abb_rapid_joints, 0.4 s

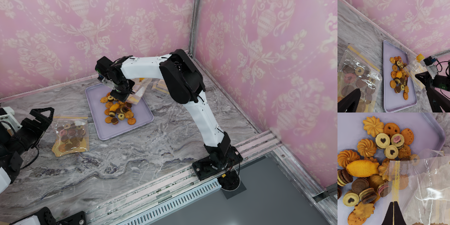R joints 35 123 102 -47 17 -8, 434 -56 97, 44 -4 -90, 57 -76 31, 3. L joints 2 58 27 9 26 -40, 330 241 192, 84 -41 -35, -4 -70 72, 95. Camera -200 -9 712, 58 -25 -78, -40 -92 -1
T_ROB_R: MoveAbsJ [35.1,123.0,101.6,-46.9,16.9,-8.2], vmax, fine, tool0;
T_ROB_R: g_MoveTo 2.7;
T_ROB_L: MoveAbsJ [2.0,57.9,27.3,8.7,25.8,-39.7], vmax, fine, tool0;
T_ROB_L: g_MoveTo 94.9;

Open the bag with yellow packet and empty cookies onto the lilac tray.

T_ROB_R: MoveAbsJ [42.2,122.7,98.1,-40.3,38.6,-10.2], vmax, fine, tool0;
T_ROB_R: g_MoveTo 0.0;
T_ROB_L: MoveAbsJ [2.0,58.1,27.3,8.6,25.8,-39.6], vmax, fine, tool0;
T_ROB_L: g_MoveTo 95.4;
